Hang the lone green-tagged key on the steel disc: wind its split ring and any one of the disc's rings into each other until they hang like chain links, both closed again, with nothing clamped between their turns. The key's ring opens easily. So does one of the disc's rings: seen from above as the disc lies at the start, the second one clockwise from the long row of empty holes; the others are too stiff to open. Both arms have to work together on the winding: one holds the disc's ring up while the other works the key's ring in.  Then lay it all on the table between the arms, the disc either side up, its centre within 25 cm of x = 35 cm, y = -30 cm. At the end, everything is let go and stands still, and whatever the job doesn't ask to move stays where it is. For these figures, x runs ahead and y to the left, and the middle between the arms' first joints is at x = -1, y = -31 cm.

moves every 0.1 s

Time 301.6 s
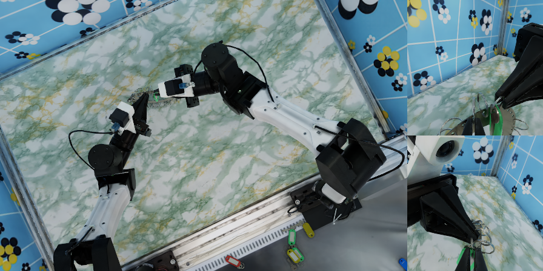C587 R468661284405526486481480596003 L461664284542502591591499458002

hold
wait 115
R502499497
R504498495
R505497495
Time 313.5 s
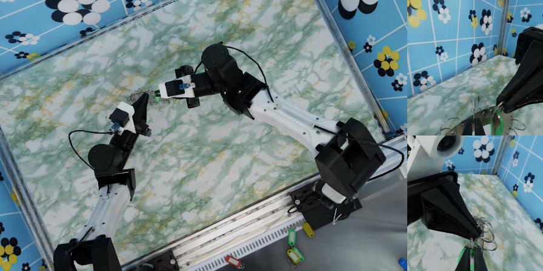C587 R469663284405527486481482596003 L461664284542502591591499458002

R505492494
R505487493
R505484492502500502498
R505479491503500503498
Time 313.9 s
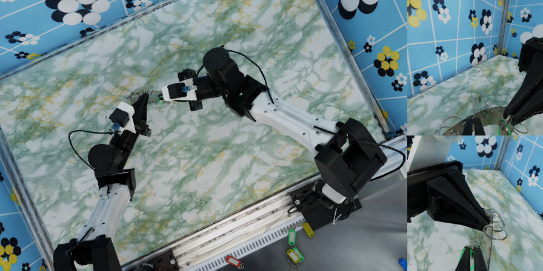C587 R470665282405529485480484597003 L461664284542502591591499458002

R503476493504500504498
R502478494504500504498
R500481496503500503498
R500483496503500503498
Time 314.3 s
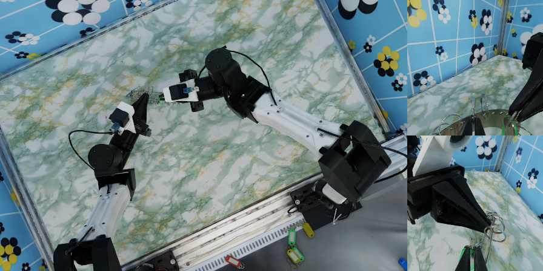C587 R471664282405529486480483597003 L461664284542502591591499458002

R500483496503500503498
R500483496503500503498
R499484497503500503498
R499488498
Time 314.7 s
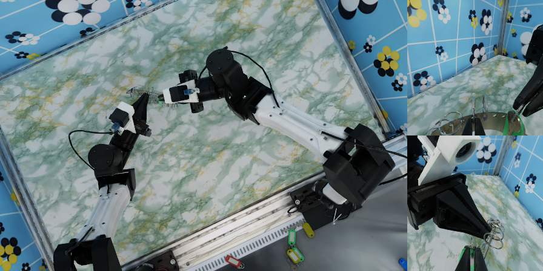C587 R471660281405527486481480596003 L461664284542502591591499458002

R500496500
hold
R500503501
R500502501
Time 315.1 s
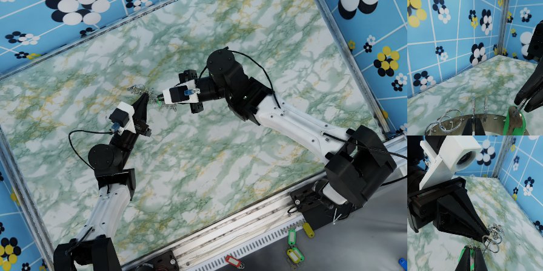C587 R471659281404526486481479596003 L461664284542502591591499458002

R500502501
R500502500
R500502500
R500502500
R500502500
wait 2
R500502500 L500500500508500518499
L500500500517500536499
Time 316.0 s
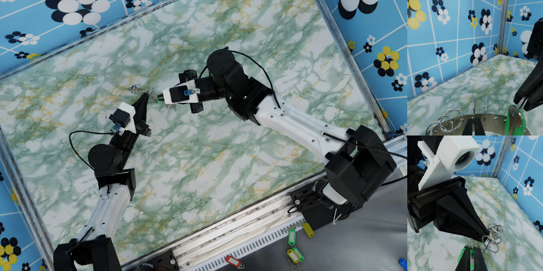C587 R471659281404526487481479596003 L461664284542502591590506458002

L500500500524500551499
L500500500527500559499
L500500500528500559499
L500500500527500558499
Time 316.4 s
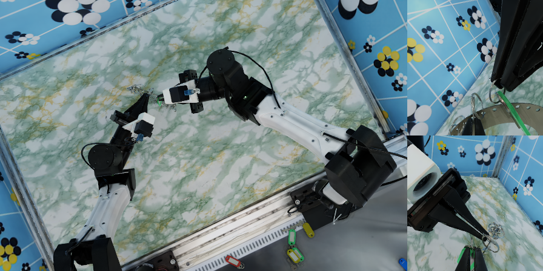C587 R471659281404526487481480596003 L461664284542503591572560465002

L500499500519500541499
L500500500512500526499
L500500500506500513499
L500500500503500507499
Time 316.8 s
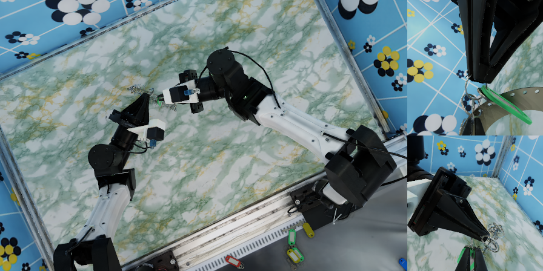C587 R471659281404526487481480596003 L461664284542503591553581473002

L500500500502500503499
hold
hold
hold
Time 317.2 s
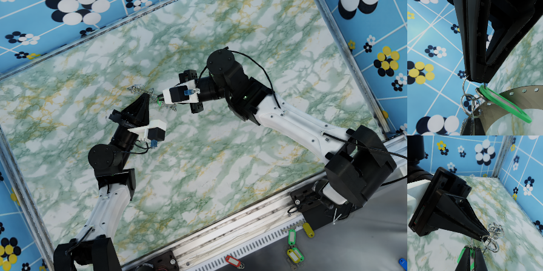C587 R471659281404526487481480596003 L461664284542503591551582474002

R499496500 L500500500493500484499
R497491499 L500500500485500467499
R496478501 L500500500478500451499
R494465503 L500500500473500442499
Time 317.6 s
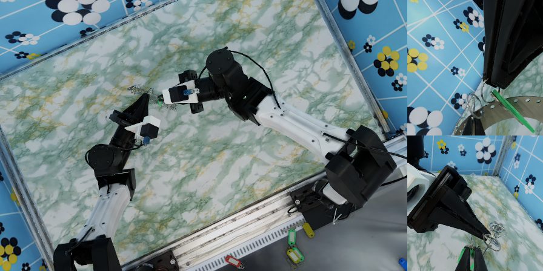C587 R470659281405527486481481596003 L461664284542503591571561465002

R491454508 L500500500472500439499
R489450511 L500500500472500438499
R488462512 L500500500479500455499
R487476513 L500500500487500471499
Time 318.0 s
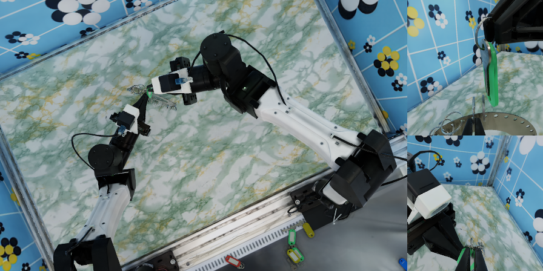C587 R466644284404524487482477596003 L461664284542502591590510458002

R488496513498500498498 L500500500493500484499
R488511512496500496498 L500500500496500491499
R494517507496500496498 L500500500498500495499
R499512504498500498498 L500500500499500497499
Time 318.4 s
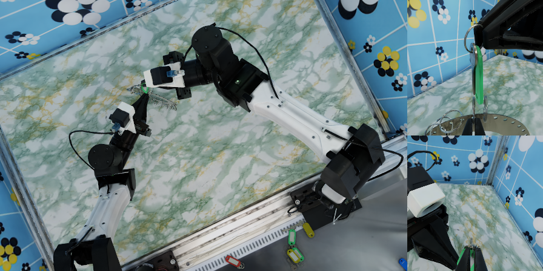C587 R463647287404526487481480596003 L461664284542502591591500458002

R506504500
R511503497
R514501495
R515494493
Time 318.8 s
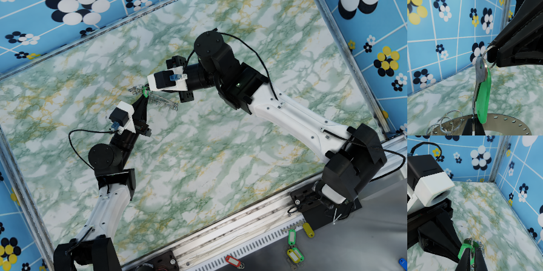C587 R465650285405527486480481596003 L461665284542503591591497458002

R514491495 L500497500
R511490496 L500497500
R509488495
R509486494502499502498
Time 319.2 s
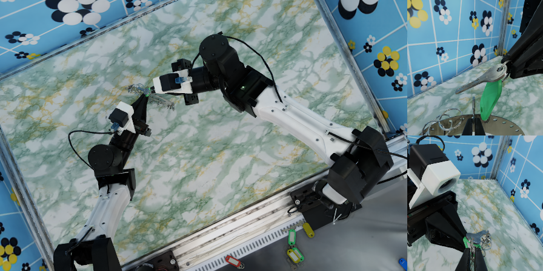C587 R468652284405528486481483597003 L461664284542502591591498458002

R509484493502499502498
R509482494503499503498 L501502500
R507483495503499503498 L500502500
R505484497503499503498 L500503500
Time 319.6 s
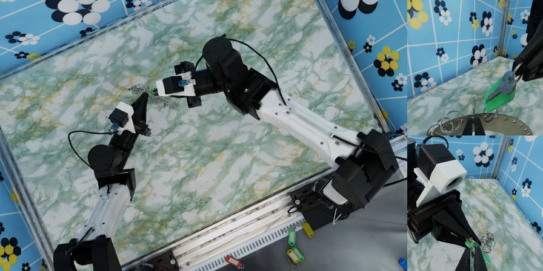C587 R469651282405529486481483597003 L461664284542501591591499458002

R504484498503499503498 L500503500
R503484498503499503498 L501503500
R503484498503499503498 L501503500
R503486498503499503498 L500502500
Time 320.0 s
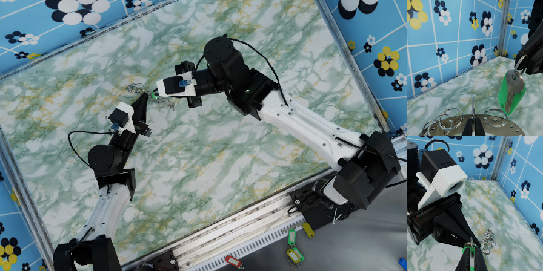C587 R470649282405528486481482597003 L461664284542501591591499458002

R503490499502499502498 L500503500
R502496500 L500503500
L500502500
R500502500 L500502500
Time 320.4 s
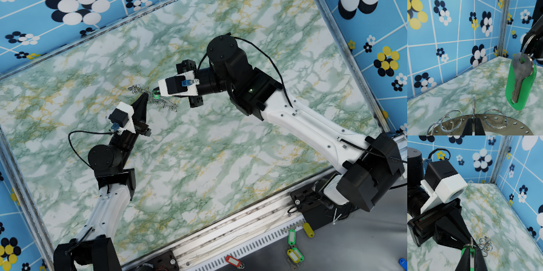C587 R471647282405526486481481596003 L461664284542501591591499458002

R499502500 L500502500
R499502500 L500502500
R499502500
R499503500
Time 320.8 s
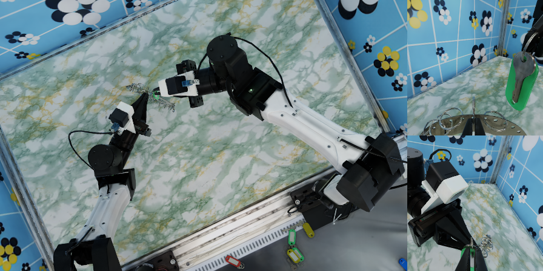C587 R471647282405526486480480596003 L461664284542502591591499458002

R499503500
R499502500
R499502500
R500502501
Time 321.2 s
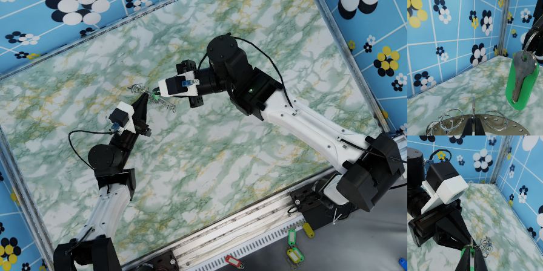C587 R471647282405526486480480596003 L461664284542502591591499458002

R500502501
R499502500
R499502500
R500502501
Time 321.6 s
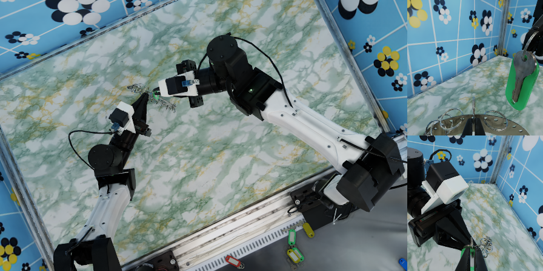C587 R471647282405526486480480596003 L461664284542502591591499458002

R500502501
R500502501
R499502500
R500502500
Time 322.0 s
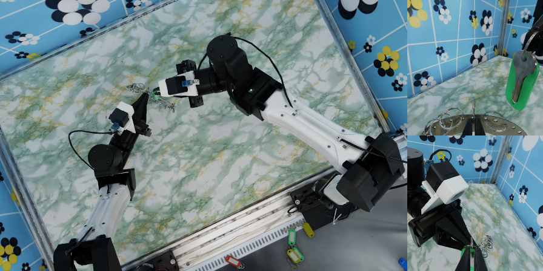C587 R471647282405526486480480596003 L461664284542502591591499458002

R500502500
R500502501
hold
hold
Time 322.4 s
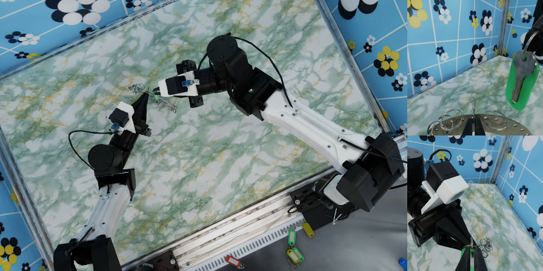C587 R471647282405526486480480596003 L461664284542502591591499458002

hold
hold
hold
hold
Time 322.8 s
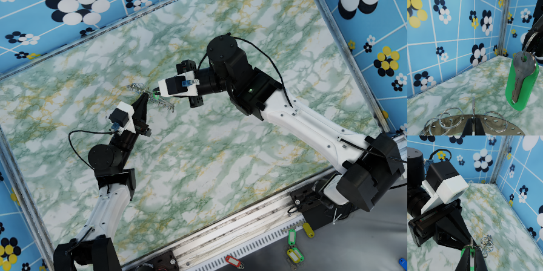C587 R470647282405526486480480596003 L461664284542502591591499458002

hold
hold
hold
hold
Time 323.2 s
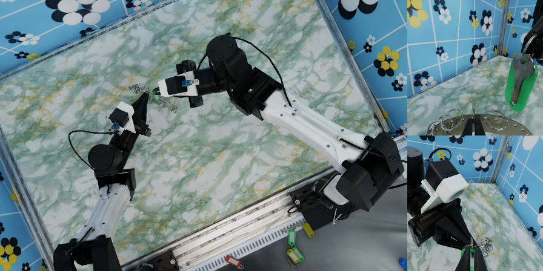C587 R470647282405526486480481596003 L461664284542502591591499458002

hold
hold
hold
hold
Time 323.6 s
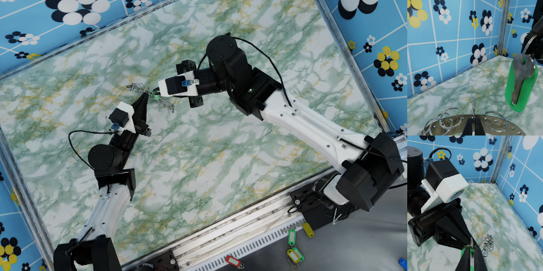C587 R470647282405527486480481596003 L461664284542502591591499458002

hold
hold
hold
hold
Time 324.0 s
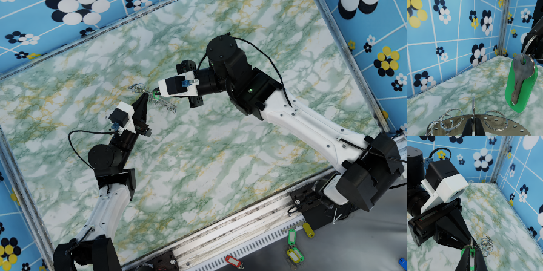C587 R470647282405527486480481596003 L461664284542502591591499458002

hold
hold
hold
hold
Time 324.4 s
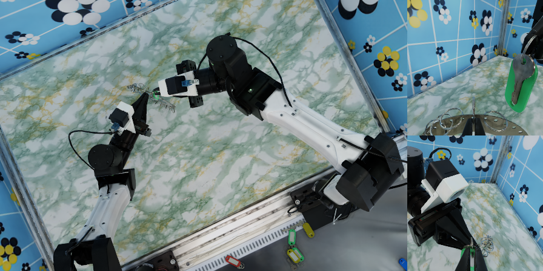C587 R470647282405527486480481596003 L461664284542502591591499458002

hold
hold
hold
hold
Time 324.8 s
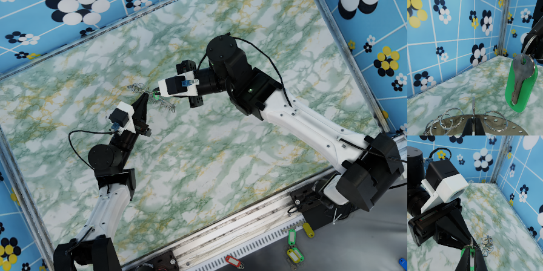C587 R470647282405527486480481596003 L461664284542502591591499458002

hold
hold
hold
hold
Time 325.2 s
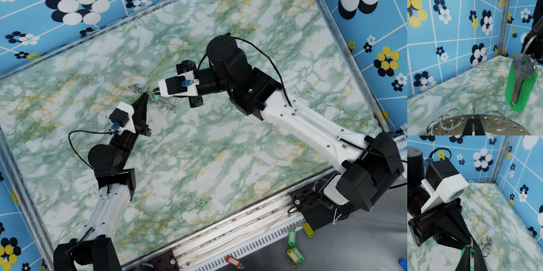C587 R470647282405527486480481596003 L461664284542502591591499458002

hold
hold
hold
hold
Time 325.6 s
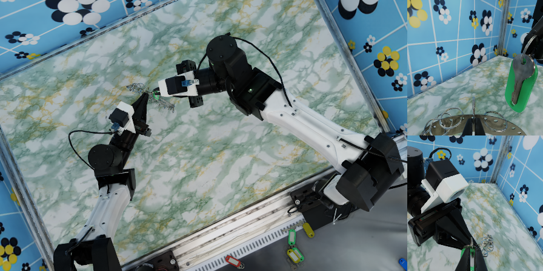C587 R470647282405527486480481596003 L461664284542502591591499458002

hold
hold
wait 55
R499506493
R497511486
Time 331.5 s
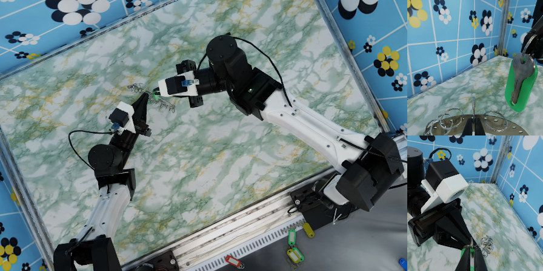C587 R470647282405526486480480596003 L461664284542502591591499458002

R495521485
R493530485
R494522490
R493522500
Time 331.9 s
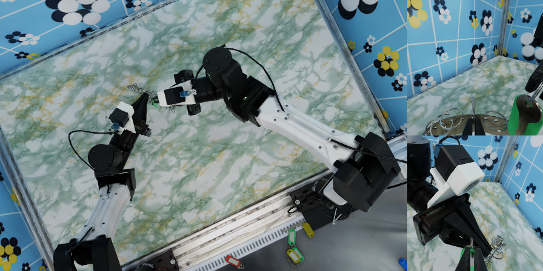C587 R469653278405526485479479596003 L461664284542502591591499458002

R493522506
R493521506
R494517508
R496509510
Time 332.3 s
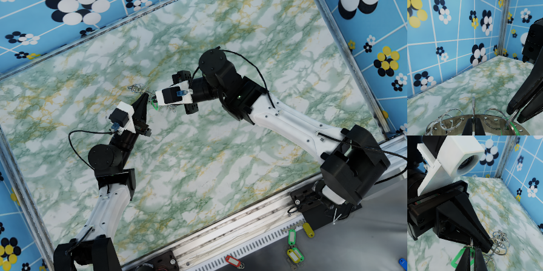C587 R467659280405527484479481596003 L461664284542502591591499458002

R496503511
R495499511
R496499511
R497500511
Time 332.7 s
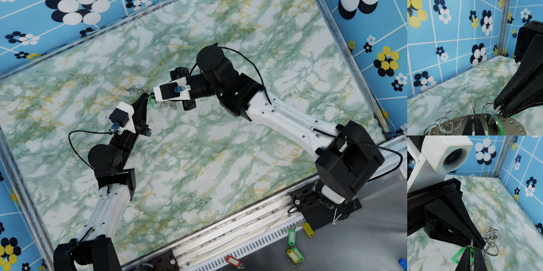C587 R466660282405527485480480596003 L461664284542502591591499458002

R497501510
R498501506
R499501503
hold
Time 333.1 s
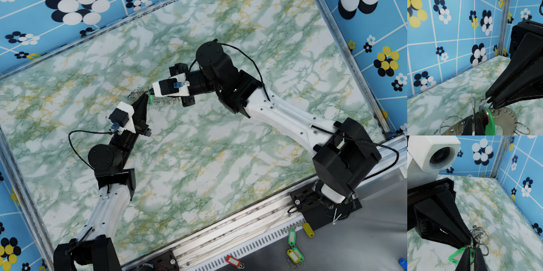C587 R465660284405526486480480596003 L461664284542502591591499458002

R500502500
R500502500
R500502500
hold
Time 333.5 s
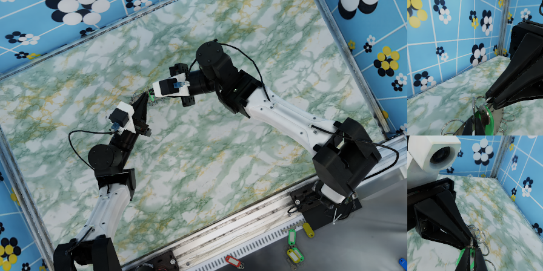C587 R465660284405526486480480596003 L461664284542502591591499458002

hold
hold
hold
hold
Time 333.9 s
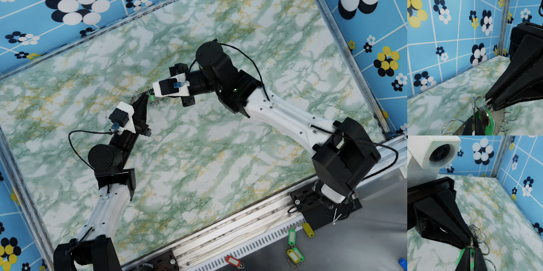C587 R465660284405527486480480596003 L461664284542502591591499458002

hold
hold
hold
hold
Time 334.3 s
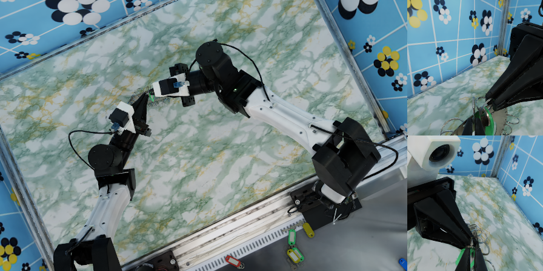C587 R465660284405527486480480596003 L461664284542502591591499458002

hold
hold
hold
hold
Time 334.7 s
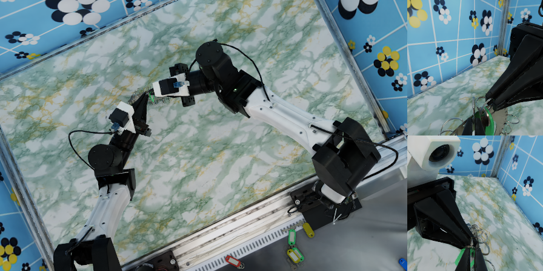C587 R465660284405527486480480596003 L461664284542502591591499458002

hold
hold
hold
hold
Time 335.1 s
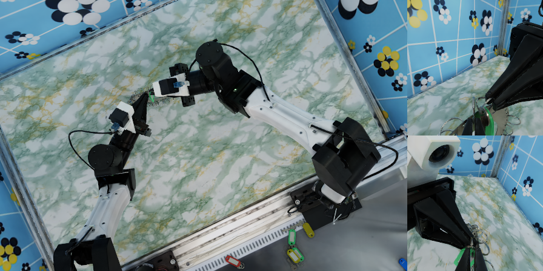C587 R465660284405526486480480596003 L461664284542502591591499458002

hold
hold
hold
hold
hold
